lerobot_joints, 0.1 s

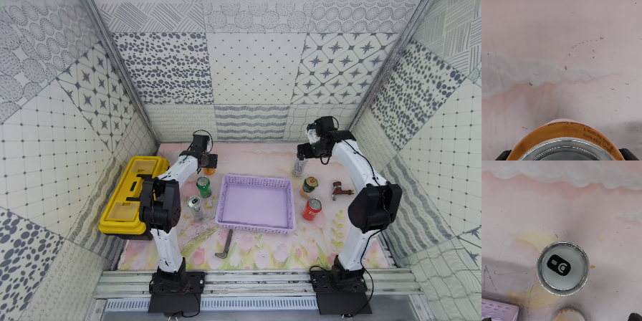R joints 6 109 106 -58 0 0, 474 -248 205, 47 6 -88, 12 -99 0, 87. L joints -11 111 85 -26 -3 -2, 507 226 120, 60 -6 -80, -11 -99 -1, 65. Camera -111 67 888, 63 -1 -78, -1 -100 0
{"right_j1.pos": 5.6, "right_j2.pos": 108.6, "right_j3.pos": 106.0, "right_j4.pos": -57.6, "right_j5.pos": 0.2, "right_j6.pos": -0.3, "right_grip.pos": 99, "left_j1.pos": -10.8, "left_j2.pos": 111.1, "left_j3.pos": 85.3, "left_j4.pos": -25.6, "left_j5.pos": -2.9, "left_j6.pos": -1.7, "left_grip.pos": 75}

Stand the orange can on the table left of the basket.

{"right_j1.pos": 5.6, "right_j2.pos": 108.6, "right_j3.pos": 106.0, "right_j4.pos": -57.6, "right_j5.pos": 0.2, "right_j6.pos": -0.3, "right_grip.pos": 100, "left_j1.pos": -10.4, "left_j2.pos": 112.5, "left_j3.pos": 81.7, "left_j4.pos": -14.0, "left_j5.pos": -1.7, "left_j6.pos": -0.2, "left_grip.pos": 28}
